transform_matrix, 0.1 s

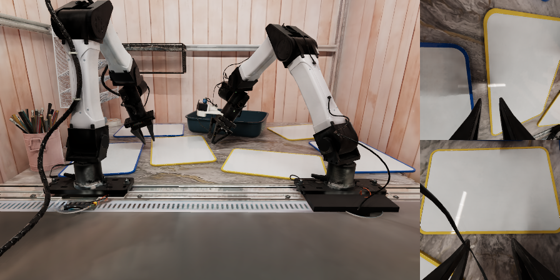R 348 2 36, -12 56 -82, 98 20 -1, 70. L 313 232 41, 17 -26 -95, 15 -95 29, 31. Camera -591 5 314, 96 1 -29, 1 -100 0
right matrix: -0.154 0.981 -0.120 0.348 0.807 0.195 0.558 0.002 0.570 -0.011 -0.821 0.036; gripper: 0.070
left matrix: 0.974 0.153 0.169 0.313 0.194 -0.945 -0.262 0.232 0.119 0.288 -0.950 0.041; gripper: 0.031

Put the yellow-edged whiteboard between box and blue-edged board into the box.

right matrix: -0.150 0.980 -0.132 0.346 0.808 0.198 0.555 0.002 0.570 -0.024 -0.822 0.034
left matrix: 0.982 0.186 0.040 0.297 0.190 -0.934 -0.304 0.226 -0.019 0.306 -0.952 0.038; gripper: 0.030
